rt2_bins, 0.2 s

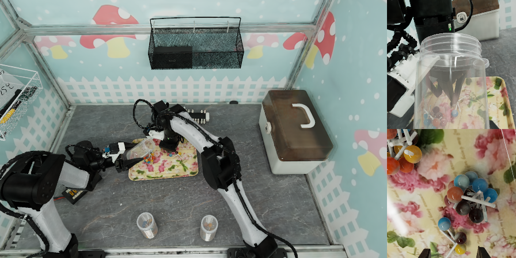R 416 2 71, 13 10 -99, 94 -32 9, 34. L 348 118 139, 32 -94 -5, -92 -30 -26, 54. Camera -123 -80 864, 63 -2 -78, -2 -100 1

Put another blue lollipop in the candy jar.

0 128 129 125 128 128 127 161 128 128 128 128 128 128 218
